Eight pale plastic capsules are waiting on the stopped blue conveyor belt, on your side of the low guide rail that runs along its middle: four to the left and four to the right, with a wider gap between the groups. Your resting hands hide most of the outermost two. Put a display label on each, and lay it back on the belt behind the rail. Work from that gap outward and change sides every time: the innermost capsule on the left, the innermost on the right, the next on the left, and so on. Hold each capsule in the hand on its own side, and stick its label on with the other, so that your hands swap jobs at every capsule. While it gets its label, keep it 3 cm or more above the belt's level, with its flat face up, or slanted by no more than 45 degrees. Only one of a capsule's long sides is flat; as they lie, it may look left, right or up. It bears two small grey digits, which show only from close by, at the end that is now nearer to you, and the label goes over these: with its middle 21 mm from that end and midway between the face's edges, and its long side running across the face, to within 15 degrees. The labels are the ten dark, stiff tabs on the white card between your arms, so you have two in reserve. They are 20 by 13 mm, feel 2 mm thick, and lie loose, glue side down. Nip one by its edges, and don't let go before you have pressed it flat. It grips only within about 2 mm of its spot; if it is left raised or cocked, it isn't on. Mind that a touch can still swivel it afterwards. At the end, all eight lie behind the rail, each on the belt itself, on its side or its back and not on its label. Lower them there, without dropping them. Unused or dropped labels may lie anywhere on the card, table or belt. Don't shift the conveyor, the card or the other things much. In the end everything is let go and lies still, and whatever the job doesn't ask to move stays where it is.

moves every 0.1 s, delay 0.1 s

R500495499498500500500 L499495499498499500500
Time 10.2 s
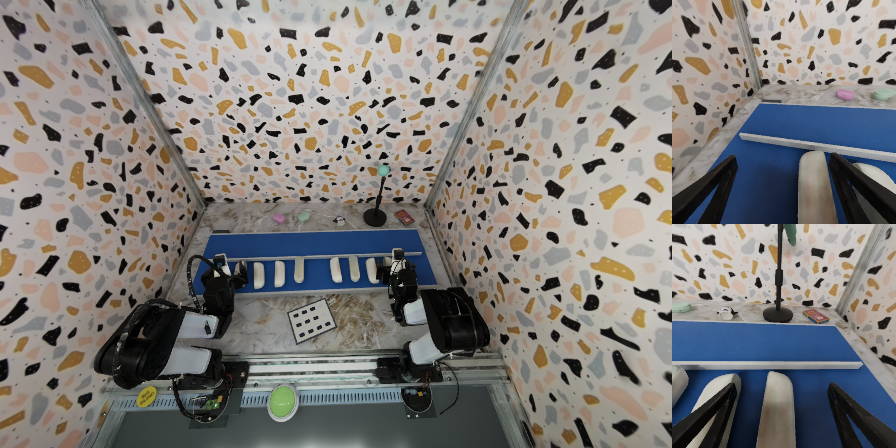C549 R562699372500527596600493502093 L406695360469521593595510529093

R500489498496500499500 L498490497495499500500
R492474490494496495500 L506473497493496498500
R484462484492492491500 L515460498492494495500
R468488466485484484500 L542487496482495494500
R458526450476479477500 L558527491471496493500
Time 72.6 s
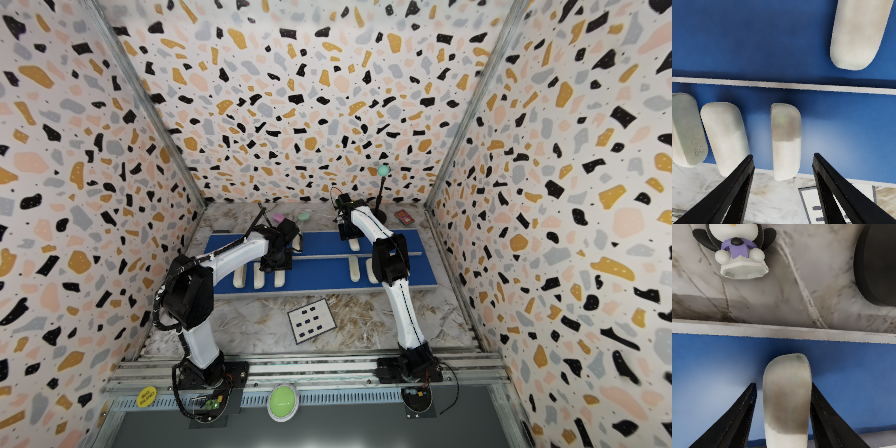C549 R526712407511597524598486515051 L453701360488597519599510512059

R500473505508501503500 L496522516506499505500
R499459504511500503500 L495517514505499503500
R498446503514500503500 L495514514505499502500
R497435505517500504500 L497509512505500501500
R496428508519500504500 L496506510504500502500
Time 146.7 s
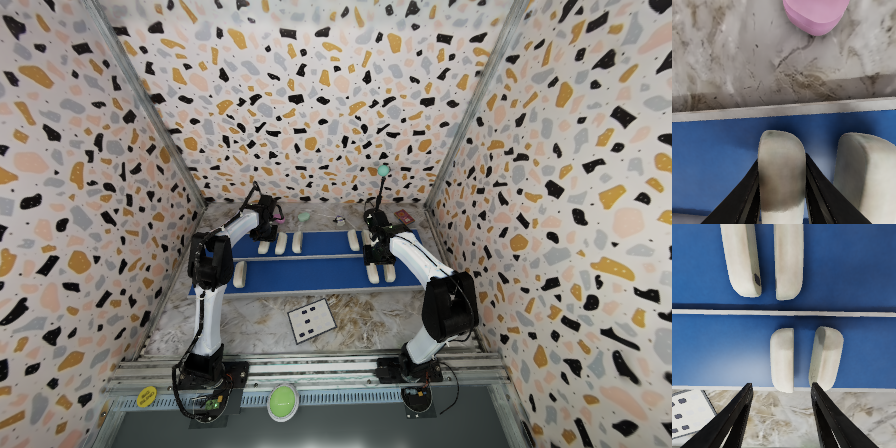C549 R544693365499597526600499508058 L432711402488596527599513498036

L498503495
L498503496
L498502496
R498511504500500496500 L498500496498499501517
R496521509500499491500 L498497496498499501517
R498533514500500489500 L498497497499499500514
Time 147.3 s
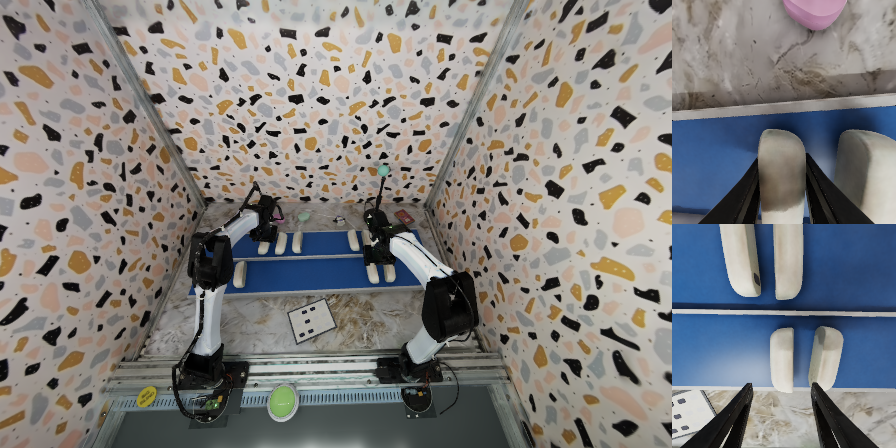C549 R544694365500597526600498508058 L432711401488596525599513497044

R498542518500500488500 L500495502
R503541517501501491500 L502485501504500500500
R504534517502502494500 L502475500506500500500
R504525516503502497500 L503463498508501500500
R503521515503502498500 L504450501512501500500
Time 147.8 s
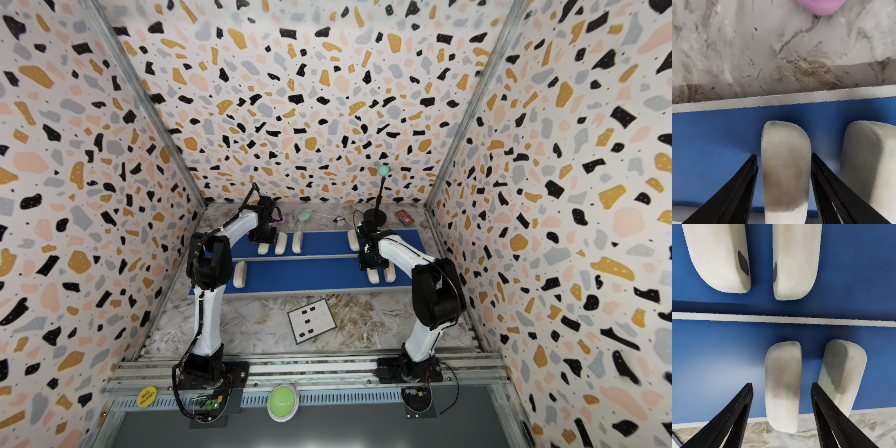C549 R543706368509597524599489510058 L431711398487597522599513497051

R502518511 L506439505516501499500
R502515508 L506435508518501499500
R503511507 L510444502516505500500
R503509505 L515456495512509501500
R503509504499501498489 L530476474504521502500
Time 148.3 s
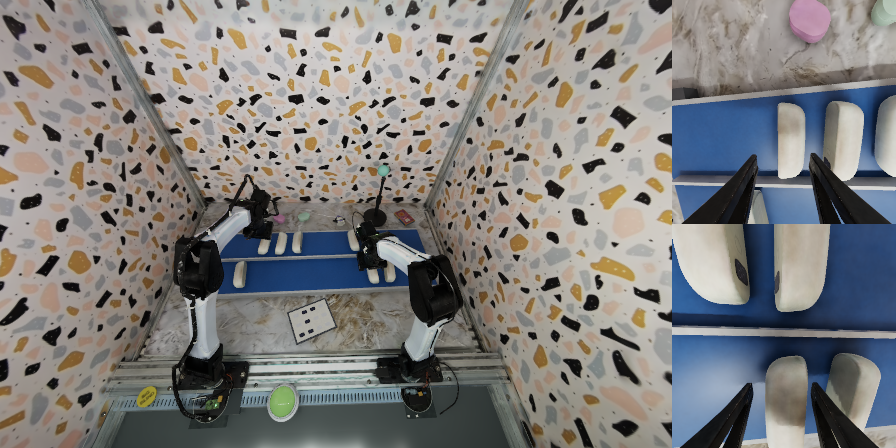C549 R543709371508596527599489510058 L431697395489595530599512497051

R504509503499501498489 L543488458499532503500
R504509503499501498482 L552496445495539503500
R503507503499501498488 L555497442494542502500
R503504502500501499477 L554497443494539501475
R501501501500500500482 L551499443493536500475
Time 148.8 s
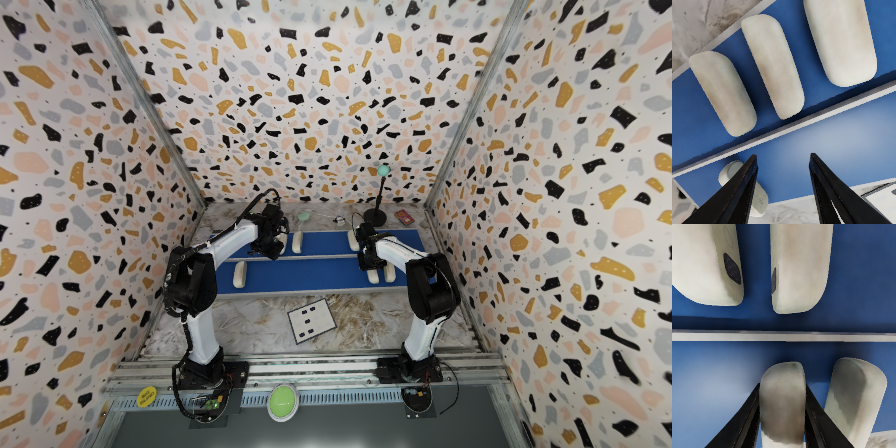C549 R543712371510596526599487510036 L445699372495598520589514457046

R501492499500500500484 L550498441494531499487
R502483498499500499484 L549497439494528499500
R502462497498500499484 L551494439496525498500
R502440498 L554491441497524496500
R500436503502500501490 L558495448500524494500
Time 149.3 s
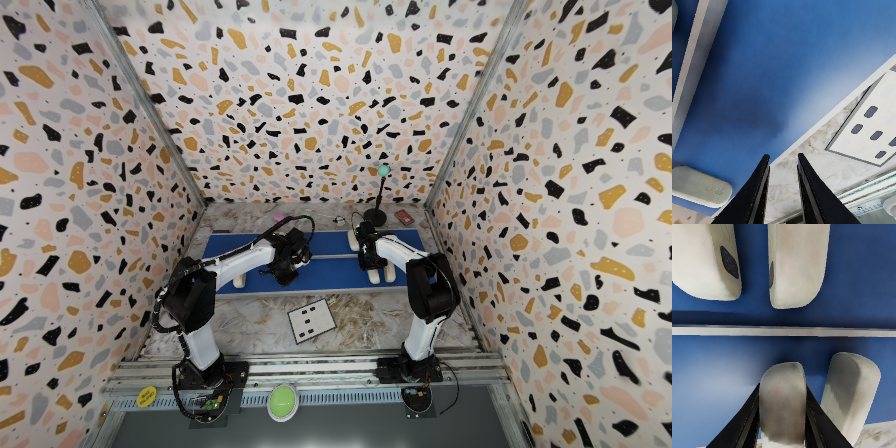C549 R543708371511597523599486510036 L463703345497600506564506423027

R500442501503500501490 L561499454502524493500
R503463495 L545510467502519494500
R503477493 L532519480501513495500
R502484494 L517523490500507497500
R502484497 L512524496500505498500
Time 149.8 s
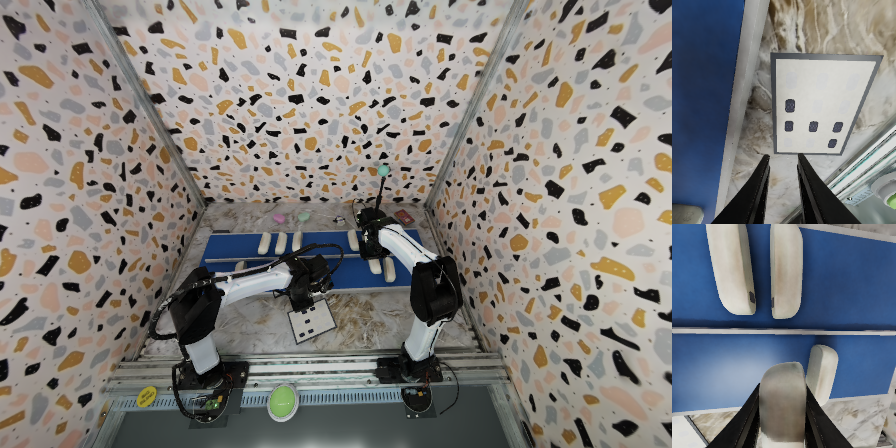C549 R543696372511596524599486510036 L477708327498600501541502409027

R501483499503500501490 L512519498501504498500
R500483500504500501490 L513513499501503497500
R500484501504500501490 L515506502502503496500
R500487502503500501490 L515502503502502496500
R499493502 L514501503502502496500
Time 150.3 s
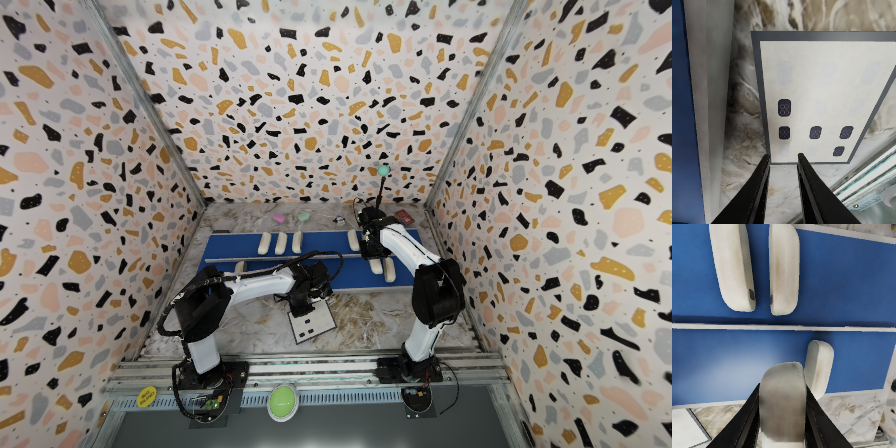C549 R543693372510596525599487509036 L476714325496600499539501408027

L514501503502502496500
R500502499 L514501503502502496500
R500503500 L514501503502502496500
R500503500 L512500503502501497500
R500502500 L509499503502501497500
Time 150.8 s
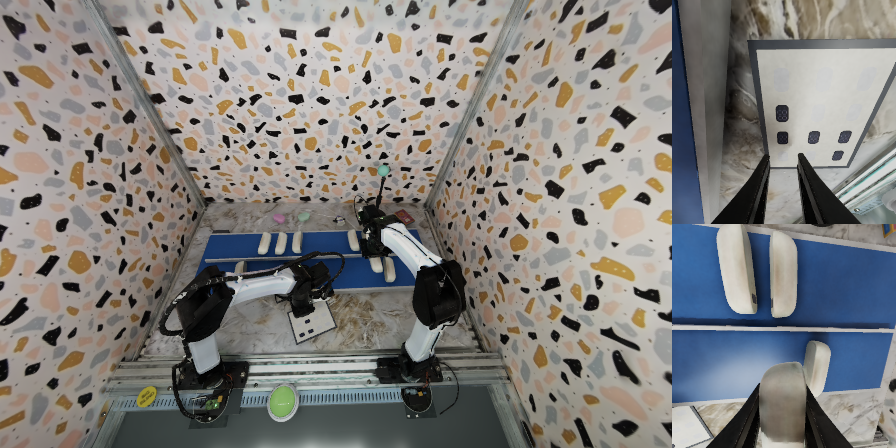C549 R543691372510596526599487509036 L478715325497600499538500407027

R500502500 L506497503
R500502500 L504497503
R500502500 L503497502
R500502500 L502497502
R500502500 L502497502
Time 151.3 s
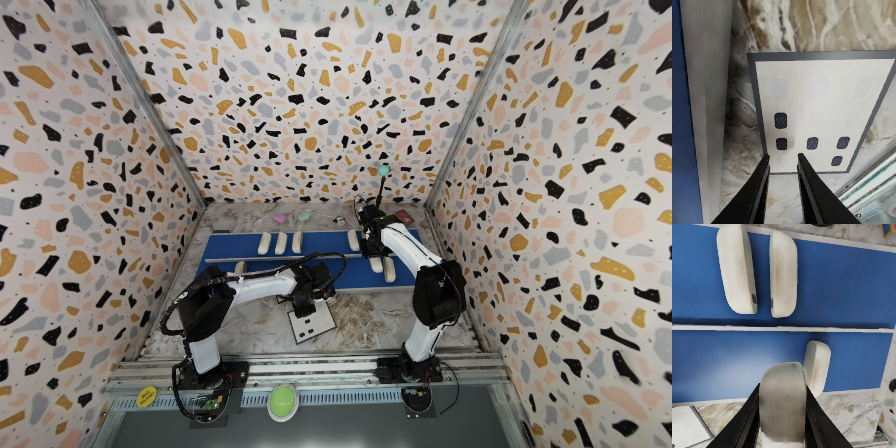C549 R543691372510596526599487509036 L479715326498600500538501407027

R500502500 L501497501
R500502500
R500502500
R500502500
R500502500
hold
hold
R500502500
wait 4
L499504500
L499508501500499500500
L498511501
L498515501
L497516500
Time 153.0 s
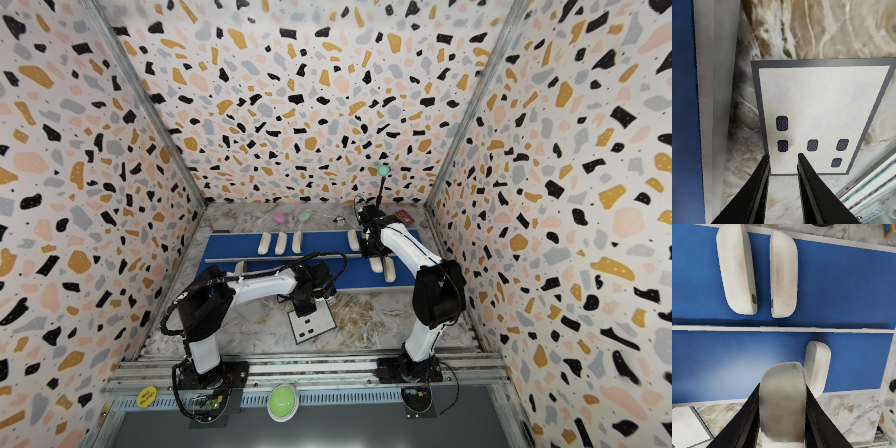C549 R543692372510596526599487509035 L480714326500600501538501407027

L496517498
L496516498
L495516498499499503500
L494517498498499503500
L494519498498499503500
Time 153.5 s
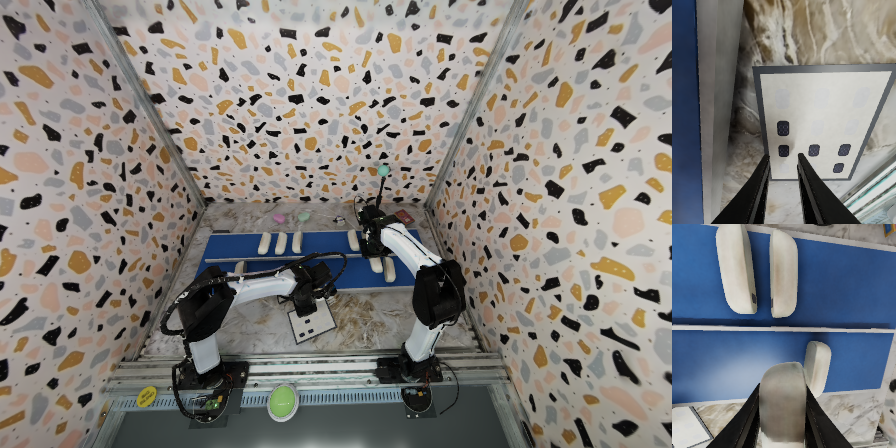C549 R543692372510596526599487509035 L481715327501600503538502407027

L493519497498499503500
L493517497498499503500
L494515497498499503500
L494514498498499503500
L494514498498499503500
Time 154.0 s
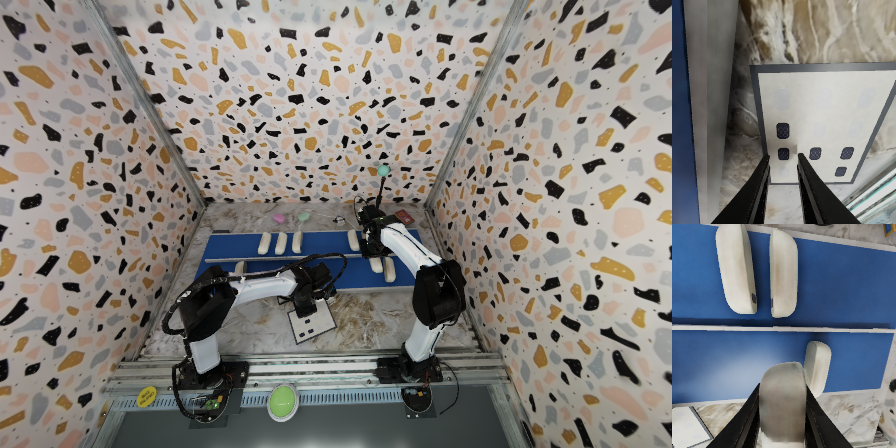C549 R543692372510596526599487509035 L481717327501600502538502407027

L494513498498499503500
L495512497499499503500
L497507498
L499502500
L498502501
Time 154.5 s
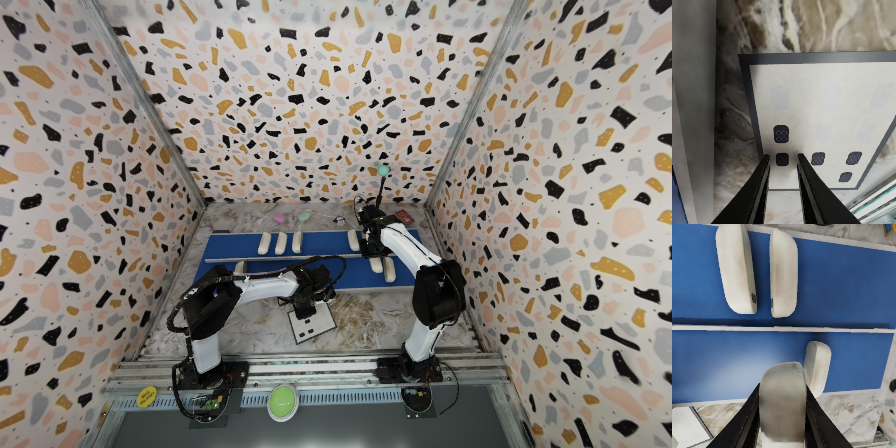C549 R543692372510596526599487509035 L480719326499600501538501407027

L499502501
L499502501
R498499501503495498490 L499502500500499500481
R496498502506491496490 L499502501500499500481
R491494503514479490490 L498502502501500501490
R485485506521469486490 L498502501
R477473509528460483490 L498493501
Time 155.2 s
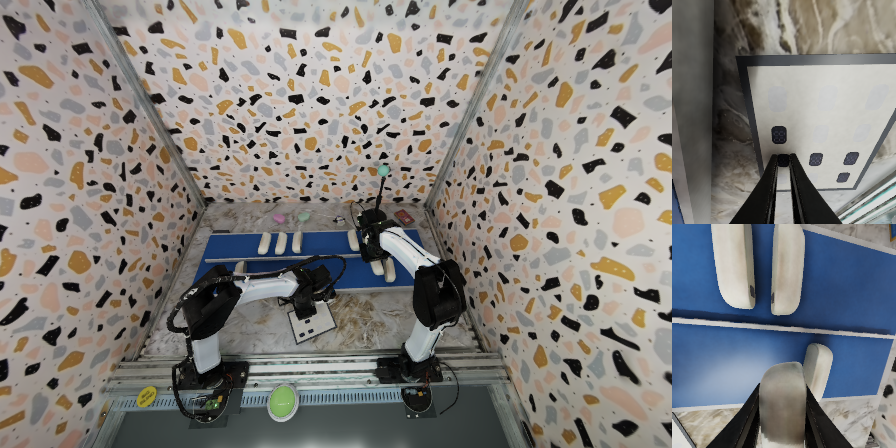C549 R544696370513595529596481520035 L480719326500600500538500407012

R473465514533456483490 L498485501
R471463516535454482490 L498477501501500501504
R469462516536453481490 L499470502
R466461514536453481490 L500462504500494498500
R464460511536453481490 L500457506499487496500
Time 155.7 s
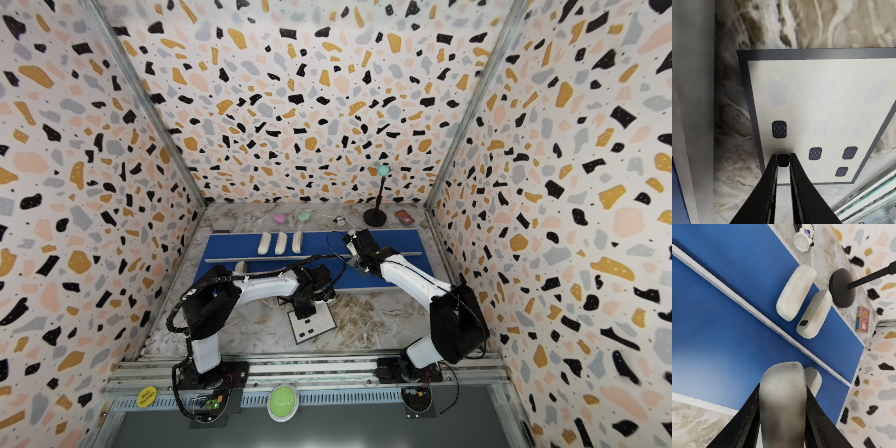C549 R535693368503578563561448561035 L480717325498600499539500408012

R472458510536461482490 L495454512495468492500
R480456509537469484490 L491453517491451489500
R469453505539474486490 L489454520488439486500
R455451501540475488490 L491454519487434485500
R433453495539473488490 L490454512485433487500
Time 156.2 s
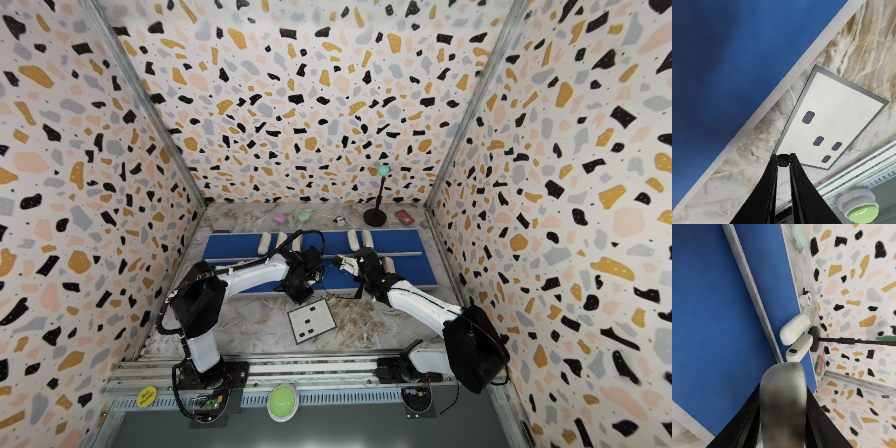C549 R528691366489558581520422559035 L476708333507600494577491436012

R424456491538472489490 L488454507483434490500
R421465487536473489490 L491446509483441493500
R422473483534473488490 L494439513483447495500
R427481482530475489490 L514429534491456491500
R430484482527476491490 L528429549497462488500
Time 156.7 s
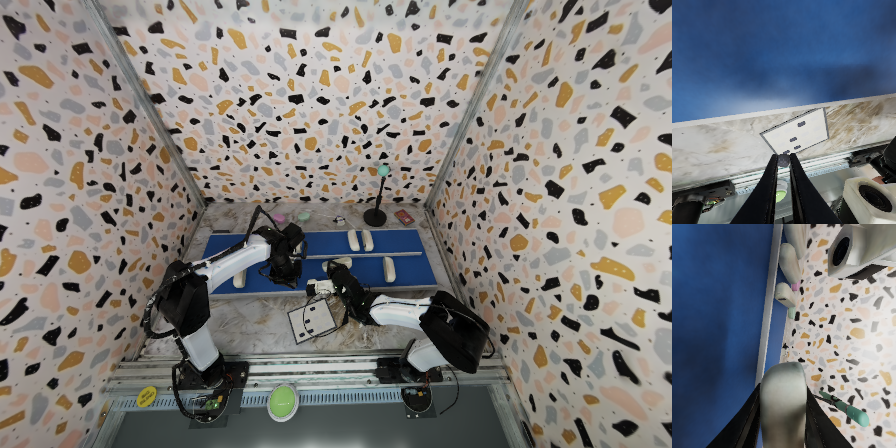C549 R500691358463537585479407531035 L472692342522597491597479508012

R441485486522481495490 L537449540499472489500
R448484489518484498490 L537466524499481491500
R459476495514489503490 L527483503496489495500
R465471499511492507490 L522488494496495496500
R474469500509495510490 L513490492497498497500
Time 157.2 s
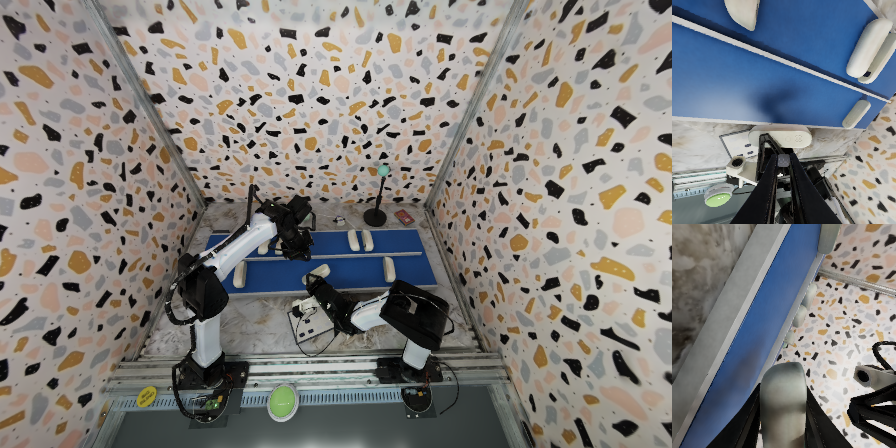C549 R484699351450534580457411510035 L484678357533594503588469536012

R480470501507496510490 L507489494498499497500
R483471501506497510490 L504488496499500497500
R484472501505497510490 L504488497500501497500
R484472501505497510490 L504488497500501497500
R484472501505497510490 L504488497500501497500
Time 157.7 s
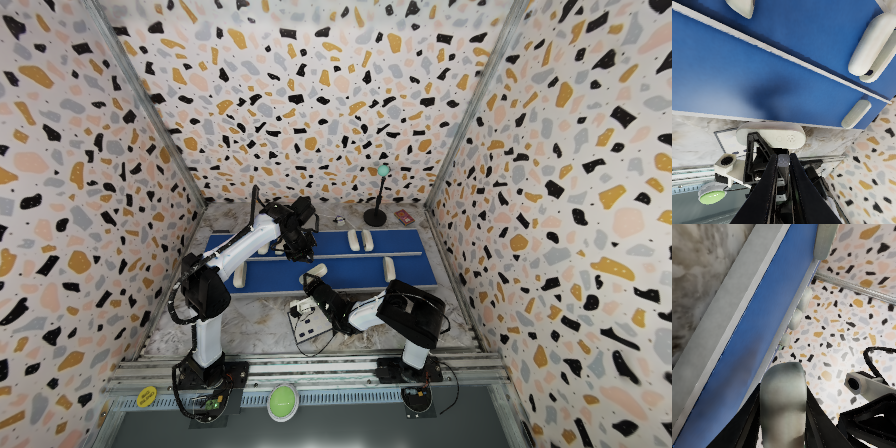C549 R482698351448532580456410507035 L485678356533594501587469538012

R486474500505498509490 L504489497
R490481499503498507490 L502493497
R495489499502499504490 L501497497
R499494500 L501499498
R500497500
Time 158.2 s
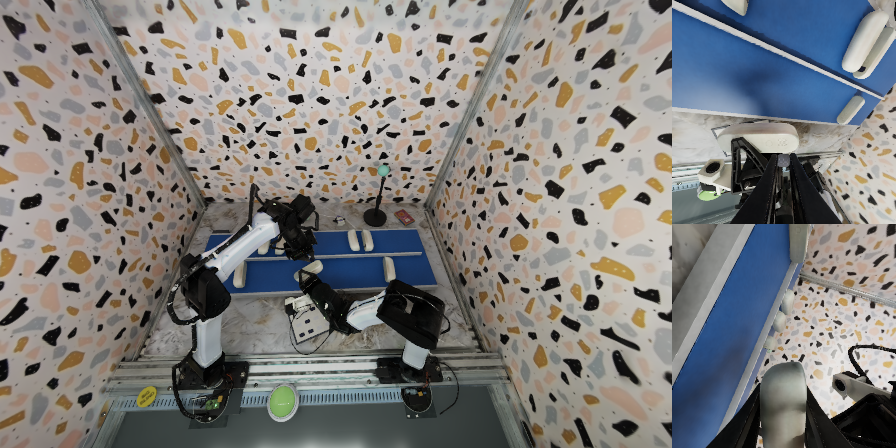C549 R478692351444524580463407503035 L486676356535594501587467538012

R501498500
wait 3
L500500500
L501501499
L502502498
L503504496
L502505497
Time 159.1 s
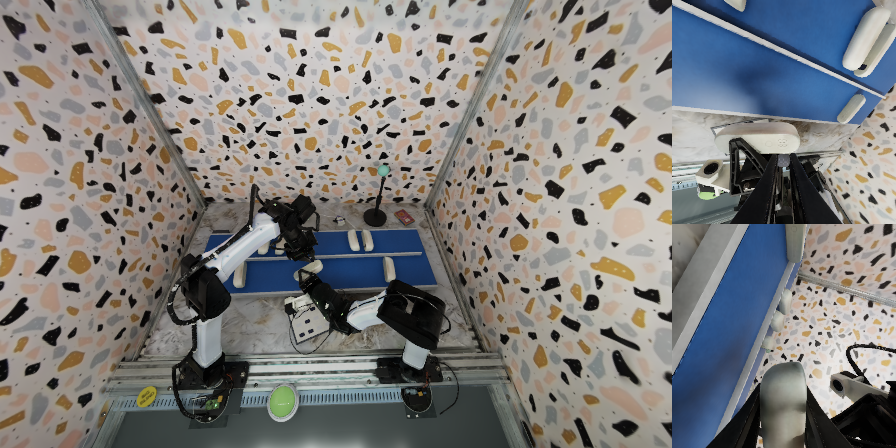C549 R478692351444523580464407502035 L487676355535594500587467538012

L501505497
hold
hold
L499498500
L499498500
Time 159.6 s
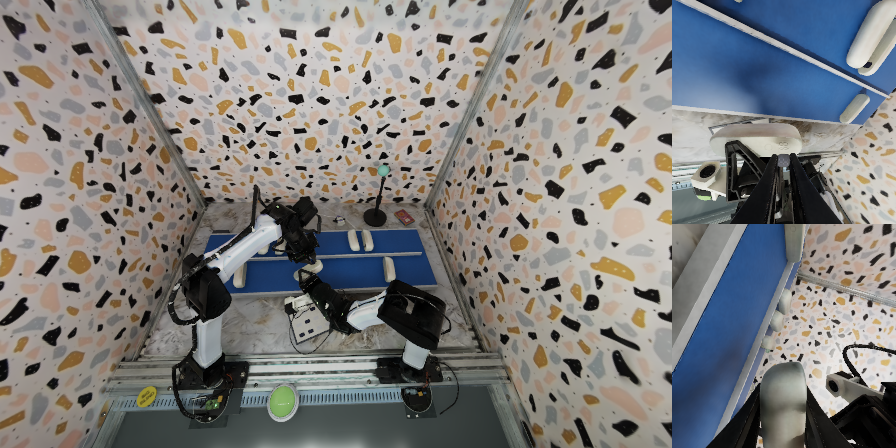C549 R478691351444523580464407502035 L488678354535594500587468538012

L499497500
L499496500
L499496500
L499497500
hold
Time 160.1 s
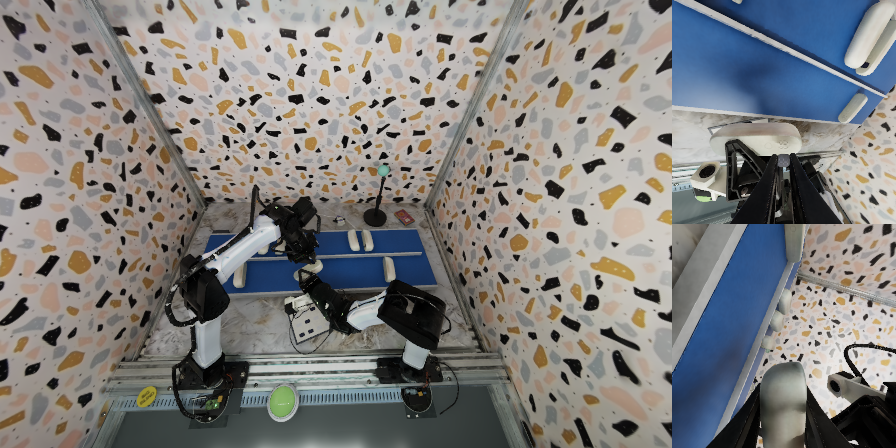C549 R478691351444523580464407502035 L488677354535594501586467538012

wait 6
L500501500
L501502500
L501501500
hold
L500502501
L501503501
L501503501
L501503501
L501504501
L501504501
L501504501
L501505500
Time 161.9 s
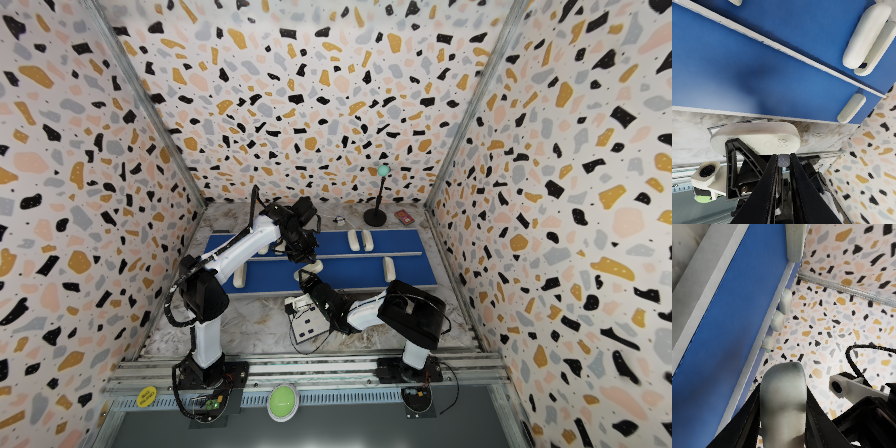C549 R478692351444524580464407502035 L488677354535593502586467538011

L501505500
L501505500
L501504500
L501504500
L501505500
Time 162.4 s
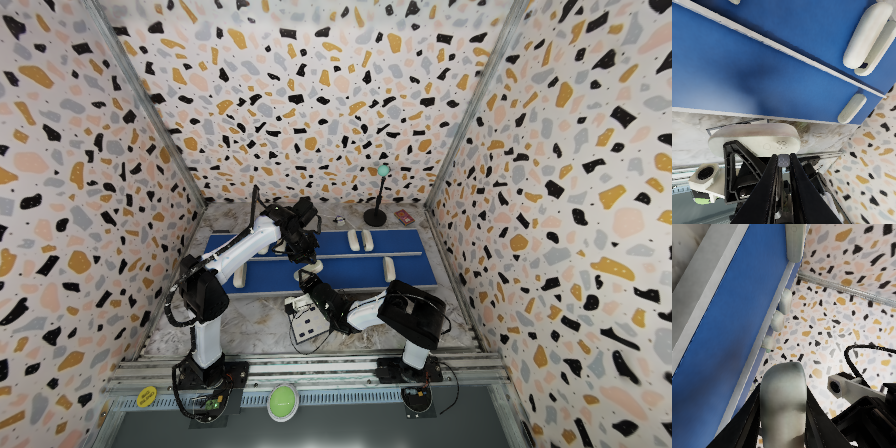C549 R478692351444524580464407502035 L488677354535593502586467537011

L501506501
L502508501
L503509501
L503509501
L504510501
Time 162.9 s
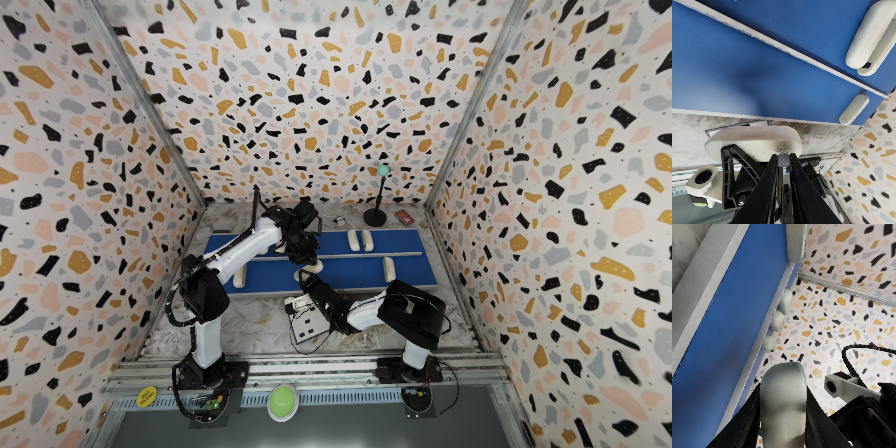C549 R478692351444524580464407503035 L489679354535594502587467537011

L504510500
L504510500
R499498501 L503508500
R499497501 L503506499
R499497501 L502505499
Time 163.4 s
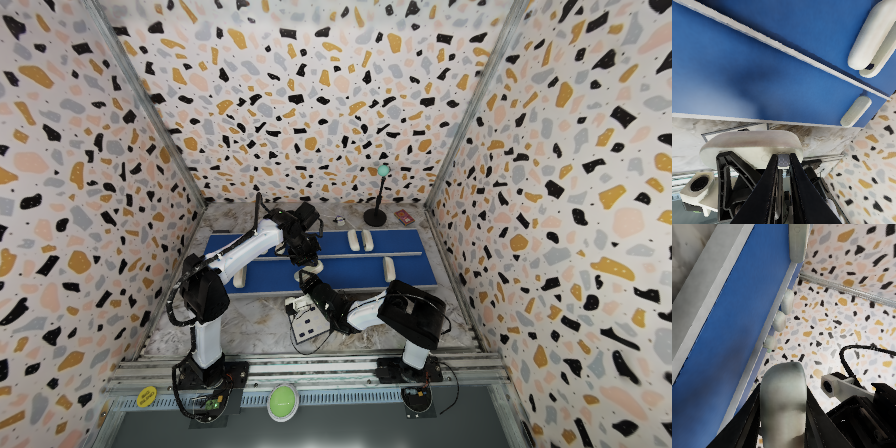C549 R478692351444525579463407503035 L489681354535594502586467538011

R498497500 L502504499
R498498500 L502503499
R498498500 L501503499
R499498501 L501503499
R499498501 L501503499
R499498501 L501503499
R499498501 L501503499
R499498501 L501502499
R499497501 L501502499
R498497500
